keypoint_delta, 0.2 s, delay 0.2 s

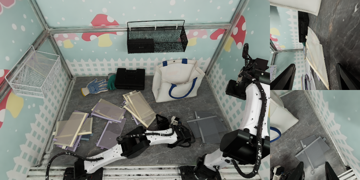R 487 582 460, 22 88 43, 89 0 -45, 37. L 141 840 452, -35 26 90, 21 96 -20, 69. Camera 886, -1 77 64, 100 1 0

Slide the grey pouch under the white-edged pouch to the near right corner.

R500500500504500498496500502 L500497500502506499499497501
